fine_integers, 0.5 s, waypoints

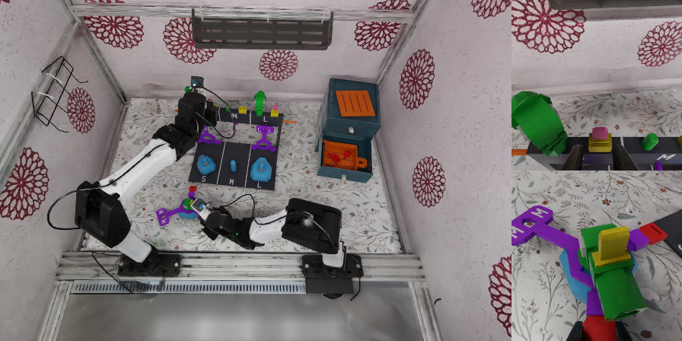R 161 137 57, 48 68 -55, 82 -57 1, 23. L 460 120 303, 92 -9 -38, -10 -99 -1, 27. Camera -150 -33 972, 48 -1 -88, 0 -100 2
16126,13701,5705,-21559,-11412,-11678,2314,46043,12049,30294,25638,-1349,17225,2657

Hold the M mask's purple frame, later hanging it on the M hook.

16205,14043,8965,-21190,-11111,-11946,0,46050,12044,30336,25628,-1345,17233,2677
